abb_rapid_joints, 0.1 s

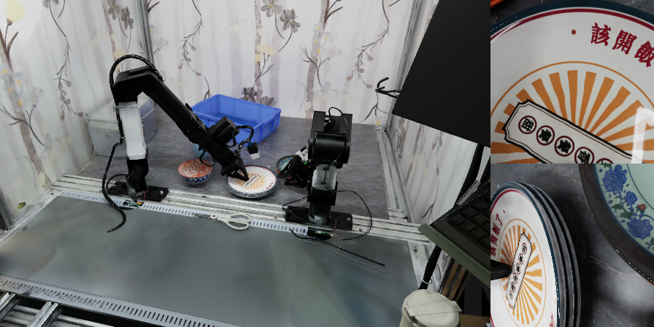R joints -1 54 13 -33 -51 3, 139 -176 42, 17 78 -61, 16 -63 -76, 37. L joints -65 90 37 4 9 10, 128 -43 33, 11 -64 -76, -99 -17 -1, 0. Camera -883 -285 732, 83 20 -52, 23 -97 0
T_ROB_R: MoveAbsJ [-1.0,53.6,13.3,-33.3,-51.1,3.0], vmax, fine, tool0;
T_ROB_R: g_MoveTo 36.9;
T_ROB_L: MoveAbsJ [-65.1,90.5,36.8,4.0,8.9,10.2], vmax, fine, tool0;
T_ROB_L: g_MoveTo 0.0;

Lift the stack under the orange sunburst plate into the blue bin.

T_ROB_R: MoveAbsJ [-0.8,53.8,14.0,-33.7,-51.0,3.2], vmax, fine, tool0;
T_ROB_R: g_MoveTo 35.9;
T_ROB_L: MoveAbsJ [-65.3,90.9,35.8,3.8,8.8,10.2], vmax, fine, tool0;
T_ROB_L: g_MoveTo 0.2;
